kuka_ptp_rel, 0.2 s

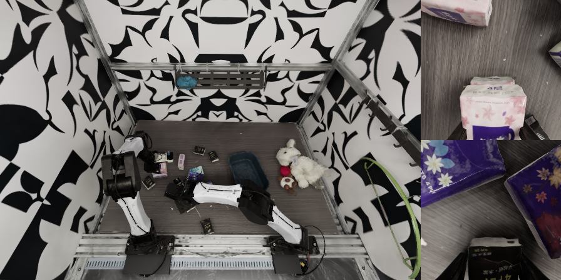R joints 73 137 109 -51 9 38, 181 165 14, 21 13 -97, 55 -84 1, 53. L joints 11 111 79 -58 15 91, 351 328 57, 2 -25 -97, -98 -17 2, 41. Camera -124 64 897, 62 -1 -78, 0 -100 1

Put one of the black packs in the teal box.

R: PTP_REL {A1 0.03, A2 0.03, A3 0.04, A4 0.04, A5 0.01, A6 -0.09}
R: GRIP(41.9)
L: PTP_REL {A1 -0.05, A2 0.03, A3 -0.09, A4 0.14, A5 0.00, A6 -0.05}
L: GRIP(35.5)
